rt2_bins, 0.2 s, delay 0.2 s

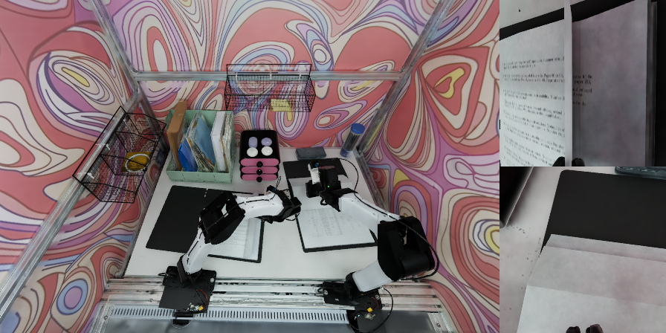R 405 -169 110, 68 22 -70, 31 -95 0, 2. L 282 72 57, 43 51 -75, -5 -81 -58, 2. Camera -143 38 891, 63 8 -77, 9 -100 -2

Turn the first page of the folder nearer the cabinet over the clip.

0 120 142 127 129 127 138 252 129 136 144 118 128 128 253
